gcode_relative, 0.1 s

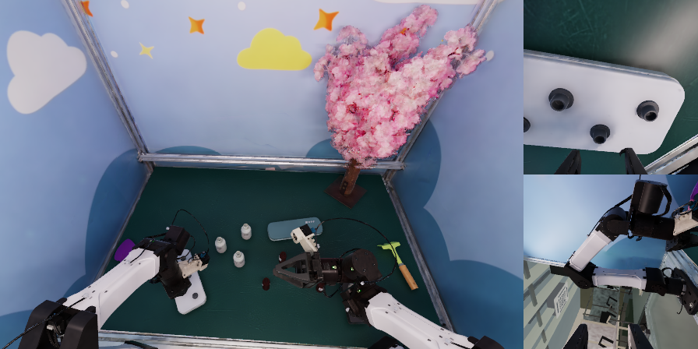R 171 -45 279, -3 99 11, 14 11 -98, 32. L 203 256 61, -1 1 -100, -77 -63 0, 36. Camera -56 -1 860, 68 0 -73, -1 -100 0

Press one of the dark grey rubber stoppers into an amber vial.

T1 G91 G1 X0.0 Y0.0 Z0.0 A0.0 B0.0 C0.0 S31.9
T2 G91 G1 X0.2 Y-0.5 Z-1.5 A0.0 B0.0 C0.0 S36.4
